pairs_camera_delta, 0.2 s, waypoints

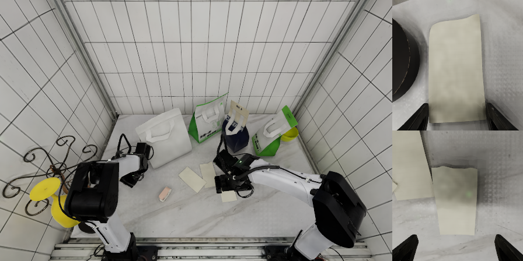R 148 250 757, -2 54 84, 99 -8 7, 93. L -323 224 840, -53 41 74, 33 -70 63, 65. Camera 803, 0 -64 -77

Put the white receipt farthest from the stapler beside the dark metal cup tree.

L: position x=-3 y=-11 z=-1 rotation rx=+2.5 ry=-0.7 rz=+0.6 grip=-4
